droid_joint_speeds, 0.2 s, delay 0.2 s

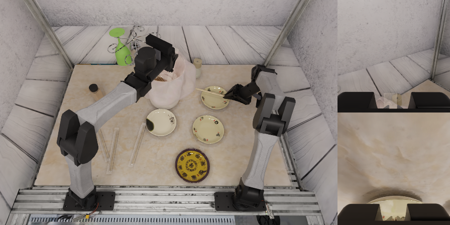R joints -14 140 118 -66 -25 97, 497 -310 47, 13 39 -91, -94 34 1, 6. L joints -33 114 98 14 1 1, 517 -41 304, 82 -57 -3, -57 -82 -2, 12. Camera -82 -18 866, 51 0 -86, 0 -100 0

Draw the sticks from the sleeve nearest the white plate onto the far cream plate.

[0.00, 0.00, 0.00, 0.00, 0.00, 0.00, 0.96, 0.01, 0.00, -0.03, 0.04, 0.02, 0.00, 0.89]
